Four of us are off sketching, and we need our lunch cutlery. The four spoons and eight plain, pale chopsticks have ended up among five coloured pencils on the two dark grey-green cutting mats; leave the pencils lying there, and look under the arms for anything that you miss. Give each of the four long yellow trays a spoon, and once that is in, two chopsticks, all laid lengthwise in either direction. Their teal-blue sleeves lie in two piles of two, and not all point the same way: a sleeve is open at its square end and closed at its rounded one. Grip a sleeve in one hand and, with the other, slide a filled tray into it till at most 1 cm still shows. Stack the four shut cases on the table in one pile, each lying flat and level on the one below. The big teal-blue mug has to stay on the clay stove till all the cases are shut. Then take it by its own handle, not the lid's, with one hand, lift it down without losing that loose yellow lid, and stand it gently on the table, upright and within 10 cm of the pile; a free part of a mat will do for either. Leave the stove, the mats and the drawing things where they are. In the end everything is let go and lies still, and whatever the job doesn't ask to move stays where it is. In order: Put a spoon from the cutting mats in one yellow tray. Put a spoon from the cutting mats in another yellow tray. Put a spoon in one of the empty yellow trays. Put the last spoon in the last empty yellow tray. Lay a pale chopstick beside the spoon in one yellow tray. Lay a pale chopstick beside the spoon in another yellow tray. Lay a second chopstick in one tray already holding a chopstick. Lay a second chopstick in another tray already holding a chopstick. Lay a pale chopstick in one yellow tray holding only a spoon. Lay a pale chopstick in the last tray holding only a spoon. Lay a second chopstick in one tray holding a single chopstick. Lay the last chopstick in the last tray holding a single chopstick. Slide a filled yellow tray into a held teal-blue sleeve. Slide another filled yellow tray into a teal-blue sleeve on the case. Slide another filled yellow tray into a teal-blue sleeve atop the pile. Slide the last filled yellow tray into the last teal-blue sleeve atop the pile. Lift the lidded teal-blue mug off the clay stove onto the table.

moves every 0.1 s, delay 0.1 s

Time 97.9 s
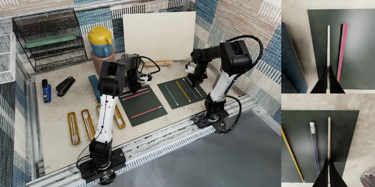C547 R587709458497600506592500539004 L494709444506600503540500408004

R500506496496500499500 L497508497
R500506496497500499500 L498508497
R499490496497500499497 L498495497
R499474496497500499497 L498482497
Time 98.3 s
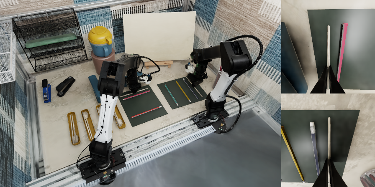C547 R587709458498600505592500539004 L494709444506600503539500408004

R488462491497500500497 L494469492498497501497
R476454489 L491458487499494501497
R465462481498500501497 L484460476499487500497
R462474475496502501497 L480457469502482500497
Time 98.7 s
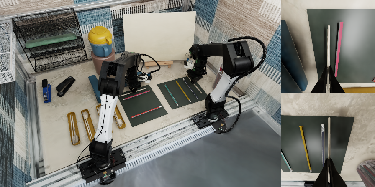C547 R580698457496600506591501542004 L493705441505600499542497409004

R476487479495504500497 L483464475503484500497
R476490481497505501497 L480473477504481500497
R471490483499505501497 L479482478504479500497
R461489482500504502497 L474488469503476500497
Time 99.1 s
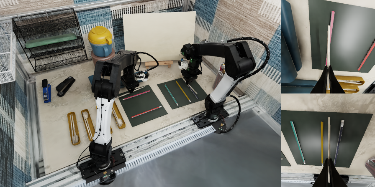C547 R571696450496600501590503542004 L489698431505600499554497416004

R457489482501504502497 L473485471505475500497
R471491490501506502497 L481483485507480500497
R471493490500506502497 L482484488507480500497
R468495489500506501497 L481488486507480500497
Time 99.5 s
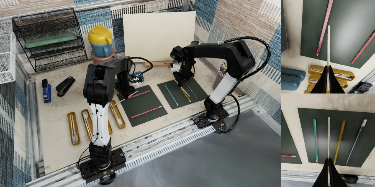C547 R561695444494600501590505543004 L483697422505600501569497428004

R470495491500504501497 L482491485505482501497
R466495489500503502497 L480489484505482501497
R465495490501504502497 L480488487507481501497
R465495491501504502497 L479490486506482502497
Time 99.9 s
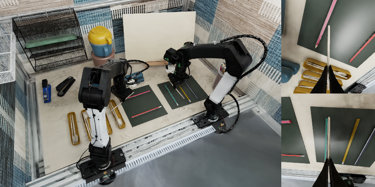C547 R551694439493600499590506543004 L479697415505600502579497439004

R461495489501504502497 L478490486505482502497
R460495489501505502497 L478490489506482502497
R458495487501504503497 L477492487505482502497
R456496486501503503497 L477492487505482502497
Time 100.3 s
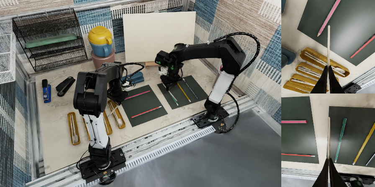C547 R540694434492600499590508544004 L474697409505600503587498452004

R456496486501504503497 L477491488505482502497
R454496485501504503497 L477492488505482502497
R466496490501504502497 L481493492504486503497
R466496490501504502497 L481493493504486503497
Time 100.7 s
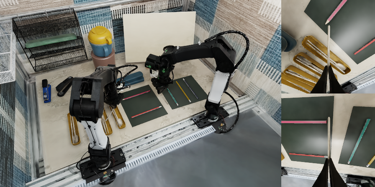C547 R527694429490599498589510544004 L469696405504600505594498465004

R464496489501504502497 L480493492504485503497
R456496484501503502497 L476494488504483502497
R467497488502502502497 L480493492504486502497
R468498488502503501497 L480493493504487503497
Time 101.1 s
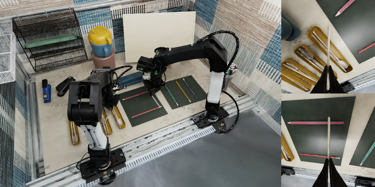C547 R516693424487599498589512544004 L464696401503600506597498476004

R466497488501503501497 L480494493504486503497
R457497485501502502497 L476494489504484503497
R468498488 L480493492504487503497
R471499487 L480493494504487503497
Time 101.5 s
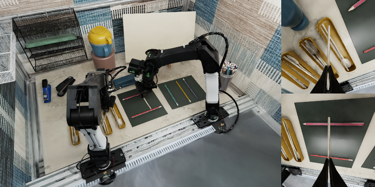C547 R505693420485599497588515544004 L460696399503600508599498488004

R468498486501503500497 L479495493503486503497
R460498483 L474496490503483503497
R472500486 L480495493503487503497
R474501487502502499497 L479495493504486503497
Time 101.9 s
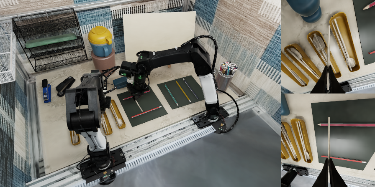C547 R493692415482598497588517544004 L454696396502600508600498500004

R473501487502502499497 L477495492504485503497
R468501487 L475496491503484503497
R465504484 L473496490503482503497
R467506483502501499497 L472497490503482503497
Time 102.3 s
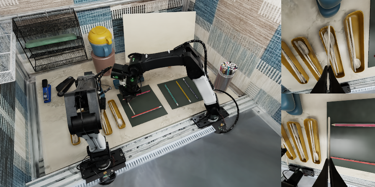C547 R484692410481598496588519544004 L449697394500600509599499513004

R473507487502502499497 L475497490503484503497
R479510489502502498497 L476498491503484503497
R483511491503502498497 L478499492503486503497
R483512492503502499497 L479500492503486503497
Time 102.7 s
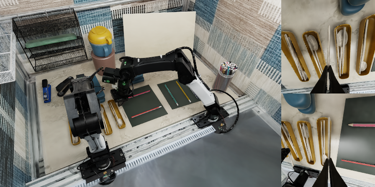C547 R475694407480598495588520544004 L443698391499600509597499526004

R488511493503501498497 L483498494503489503497
R492512495503501498497 L487499496503491503497
R494512497503501499497 L489500498503493504497
R496513498503502499497 L491501498503494503497
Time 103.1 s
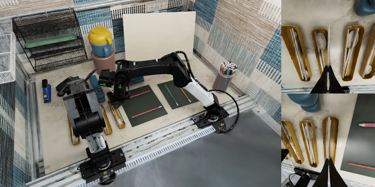C547 R472696405480598495588520544004 L439699389498600509594499534004

R496514498503502499497 L491501498503494503497
R496517498503501498497 L490501498503494503497
R497519497503501498497 L491502498503494503497
R497519498503501498497 L491501499503495503497
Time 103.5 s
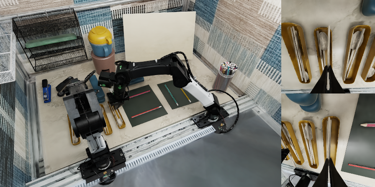C547 R471698404481598495588520543004 L438701388498600509593499537004

R497515498503501499497 L493499499502495503497
R498512498503501499497 L493497500502496503497
R499511498503501498497 L494497500502496503497
R499510498503501498497 L495497499502497503497
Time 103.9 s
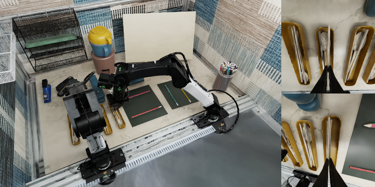C547 R471699404480598495588520543004 L437702388497599510592499538004

R499510498503501498497 L495497499501497503497
R499509498503501498497 L495497498501497502497
R499507499503501499497 L495496499501497502497
R499502500 L496496499501498502497
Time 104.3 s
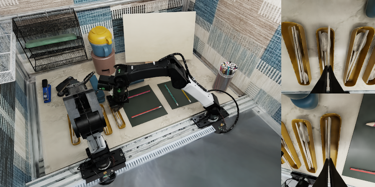C547 R471702403483598496588517544004 L437702388497599511592499540004

R498498502 L498497500
R498497502 L498499499
R498497502
R499497501
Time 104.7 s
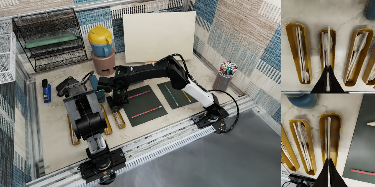C547 R471703404482598498589517543004 L436701388495599512591500541004

R499497500
R499497500
R500502500500500500497 L502508497497500498497
R500506500499500499497 L504515494493500496497
R501511500499499498497 L505519493491500495497
R503514500499499496497 L505520493491500495497
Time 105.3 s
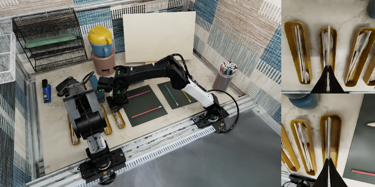C547 R471703404482598498589517543004 L437703387497600508591500541004

R503514500499500496497 L504514495494500497497
R503512500499500497497 L503509497496500498497
R503508500499500498514 L502505498497500498514
R502505500499499498509 L502505499498500499509
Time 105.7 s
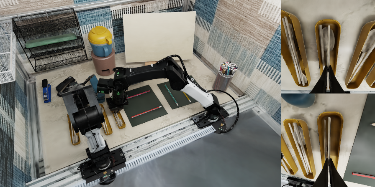C547 R471705404483599498589516543005 L437706386499600504591499541005

R503506500499499498506 L502504499498500499506
R503505500 L501504499
R502505500 L502504499
R503505500 L501502500
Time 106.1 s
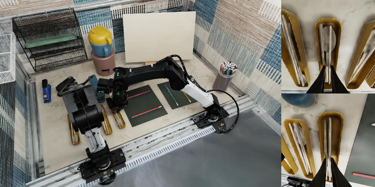C547 R470705404483599498589516543013 L437707386500600502591499541013

R502505500
R501486499 L500490500503500501500
R501467499 L500479501507500503500
R501453500 L505470502511500505500
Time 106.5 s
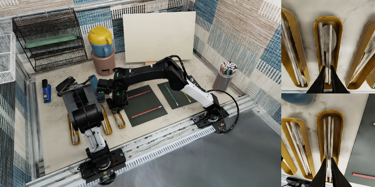C547 R470704403484599498589515543013 L437706386499600503591499541013

R503447501 L510464502513500506500
R512456512503492499500 L519472500511500505500
R519468522505485498500 L526483498508500503500
R524482530507478498540 L528493497506499501540
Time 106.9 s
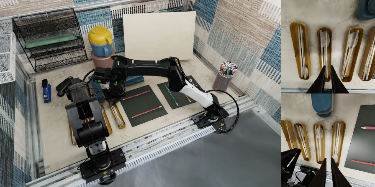C547 R468689405479598498585519549013 L442696388493598518592500540013

R521479538508475503540 L526496497505497500540
R516472539508473509540 L523496499505496501537
R507466536508471514519 L522495501506496501516
R501467534508469516510 L520496501506496501509
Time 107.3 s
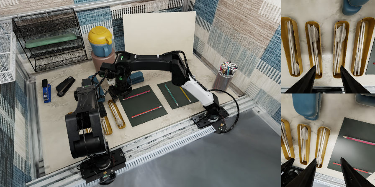C547 R477690418484599499573513567070 L451696387493598521592498539067

R499473533508469516500 L518496501506496501500
R500478532508469515500 L517496502506496502500
R501480533508469515500 L517496503506496502500
R501478533508468515500 L517497504507496502500
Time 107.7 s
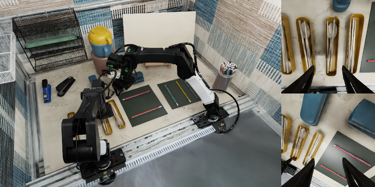C547 R479689429476597498551514585070 L458695387492597524592498539068

R501475532509468516500 L516497504507496501500
R501475531509468516500 L516497505507496501500
R502475530509468516500 L515496505508496501500
R501476530509468516500 L516497506508496501500
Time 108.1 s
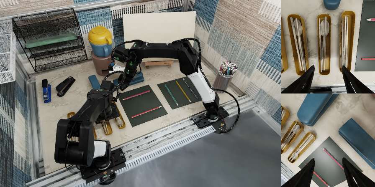C547 R481689441469595495525513596070 L464696387491596527592497539068

R502476530508468515500 L515497505508496502500
R503477529508468515500 L516497506508496501500
R503479528508468515500 L516498506507495501500
R501482528508467515500 L516500506507495501500
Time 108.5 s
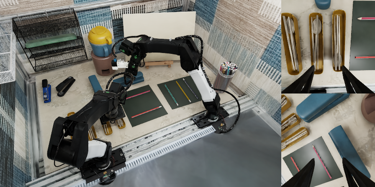C547 R485688452462592491498509600070 L470696387490594532592496539068

R500485528508467515500 L516502506507495502500
R498491516506475511500 L509501505506496501500
R501500511504477508500 L508502505506496501500
R502503508503479506500 L508503505506496501500
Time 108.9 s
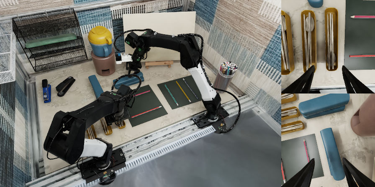C547 R486686463455588489475499597070 L475697388489593535591496541068

R500503509502480507500 L510504505505497501500
R500500506501484506500 L507503505505498501500
R501501504500489505500 L503503505504497501500
R500501500500492505500 L501504504504498501500
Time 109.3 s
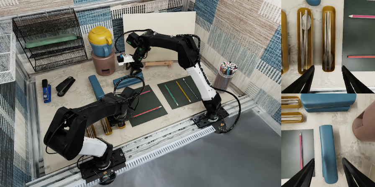C547 R487689467454587484460496592070 L478699388488592537591495542068

R498502498499493504500 L501505504503499501500
R498504498499494504500 L501504503503499501500
R498507497498495503500 L501503504503500501500
R499507499498496503500 L501503504503500501500
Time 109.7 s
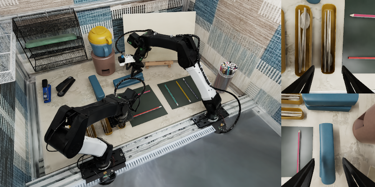C547 R487690467453587483456493589070 L479701388487592537590495542068

R499508499498496503500 L501504503503500501500
R500506498497497503500 L501502503
R499504497497498503500 L500500503
R499502496497498502500 L500499503
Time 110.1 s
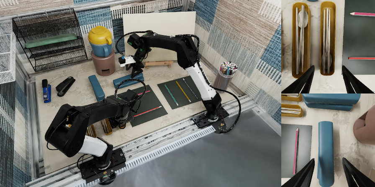C547 R487692468453587483454493588070 L479702388487592538590495542068

R499500496497499502500 L499499503
R499500495497499502500 L499499502
R499499495497499502500 L499499502
R499500496498499502500 L499499501
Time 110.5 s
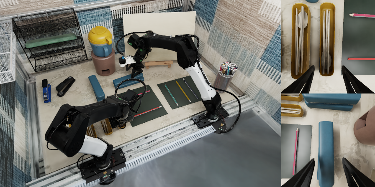C547 R487692467453586482453493588070 L479702389487591539590495542068

R499499498
R500498499
R500497500
R500497500
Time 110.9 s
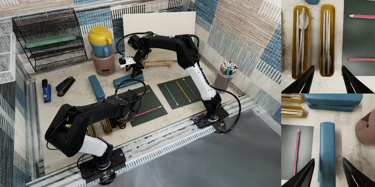C547 R487693467452585480453494588070 L479702389486591540590495542068

R500497500
R500496500
R500496500
R500496500
R500496500
R500496500
R500496500
R500496500
R500496500
R500497500
R500497500
R500497500
R500497500
R500498501
hold
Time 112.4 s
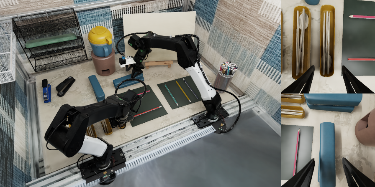C547 R487692467451585480453494588070 L479702389486591540590495542068

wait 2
R501506500499500499500 L499505500499500501500
R501512500498500497500 L499510500498500501500
R501512500498500497500 L499509500
R501517499497500497500 L499511500497500502500
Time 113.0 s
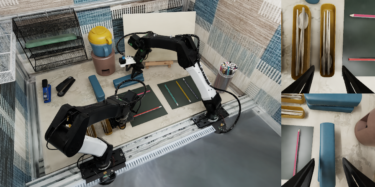C547 R487692467451585480453494588070 L479704389486591539590496542068

R500520500497500497500 L499510501
R500523500497500496500 L499511501497501502500
R501523500497500496500 L499508501
R501526499496500495500 L499507502
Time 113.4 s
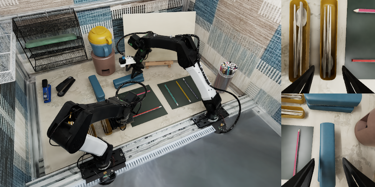C547 R487692467451585480453494588070 L479706388485592537591498542068

R501529499496500495500 L499508501
R501531499495500494500 L499510500497501502500
R501531499496499495500 L498511500497501502500
R500528500496499495500 L499508501497501502500
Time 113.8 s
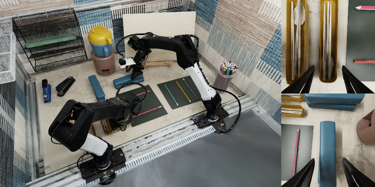C547 R487695467453586479453495588070 L479707388484592537591499542068

R500523500497500496500 L499504501
R500520500497500497500 L499503501
R500519500497500497500 L499502501
R500519500497500497500 L499502501
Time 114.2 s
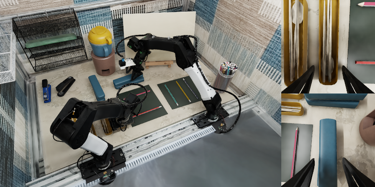C547 R487696467454586478452496588070 L479708388484592536591499542068

R500519500497500497500 L499502501
R501517499498500497500 L499502501
R501510499
R500502500
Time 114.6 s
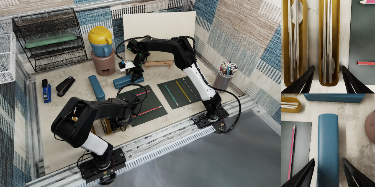C547 R487701466456587476452500588070 L478709388483592535591501542068

hold
hold
hold
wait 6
R500500500500500500460 L501499501501500499460
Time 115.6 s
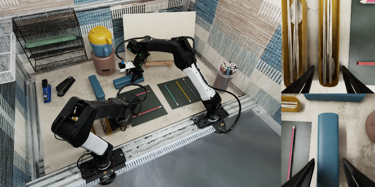C547 R487701467456587476452500588070 L478709388483592535591501541068

R500500500500500500460 L500499501501500499460
R500500500500500500460 L500500500500500500460
R500500500500500500460 L500500500500500500460
R500500500500500500460 L500500499500500500460
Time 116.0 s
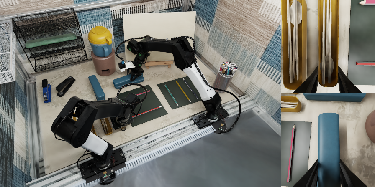C547 R487701466456587476452500588045 L478709389484592535591500541041

R500500500500500500460 L500500499500500500460
R500484500 L500483500
R500467500 L500466500
R505452500 L502452503501506500490
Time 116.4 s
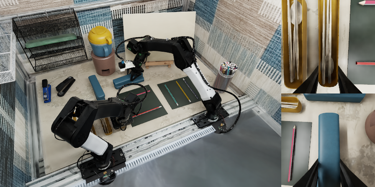C547 R486697467455586477452499588045 L479706389484592535591500541041

R513448498 L502450503501512500490
R530461492497498497490 L499464500498517503490
R543470490497498497490 L498478498496520504490
R545474491498497498490 L499487498495520504490
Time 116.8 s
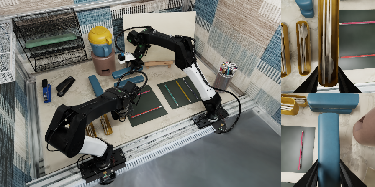C547 R491687467457587476452500588045 L480692392490591539595498530041

R546472491500497501490 L502489501497521503490
R542472492501495503490 L505486504499521501490
R543477490501495503490 L506485506501521500490
R543479491501495504490 L506485507501521500490
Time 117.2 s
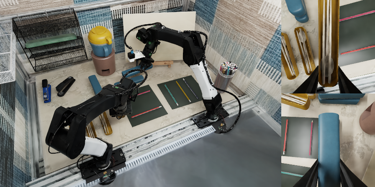C547 R505682467459588475450502587045 L480689393495593537599501513041

R544481489500495504490 L507485508501521500490
R545480488500494504490 L508486508501521500490
R531481489500495504490 L507489506502517500490
R532482488500494504490 L507491506501517500490
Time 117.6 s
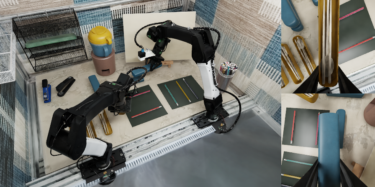C547 R519679467460588475448501586045 L481686395502593538600501495041

R535483487499494504490 L507491506501517499490
R544484484498494503490 L507488509501518499490
R535484486498496503490 L507490508501515499490
R535486485499495503490 L508491507501517499490
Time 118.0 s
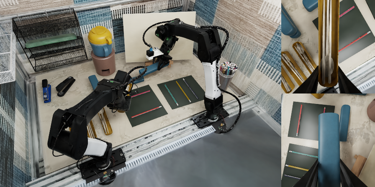C547 R530677466460588474446500584045 L482683397507592538598501481041

R536489483499495503490 L508491506501519499490
R540492481498494503490 L508489508501519499490
R541495484498495503490 L510486511501523499490
R538498485498495503490 L512486512501527499490
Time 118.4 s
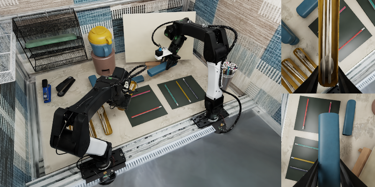C547 R540676465460588473444500583045 L482681398512593536595501467041

R533504483498495503490 L514486513501530499490
R529509483498495502490 L517487513501531499490
R519504485499496503490 L521488516501531498490
R509498489500497503490 L524490518501531498490
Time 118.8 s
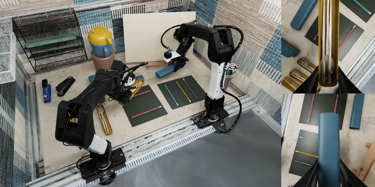C547 R552680463461587470441502581045 L486677403521593531581501442041

R502494492501498503490 L526496519501525498490
R500493492501499503490 L525500517501518498490
R501493492 L523502513500513497490
R501493492 L520500510501509497490
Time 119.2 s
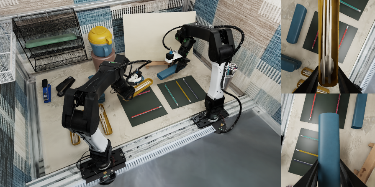C547 R552680463461587471440500580045 L490678409525594525569501428041

R500494493 L519499510502506496490
R500496495 L518499510503504496490
R500500496 L517499510502503496490
R501501497 L517500511502502496490
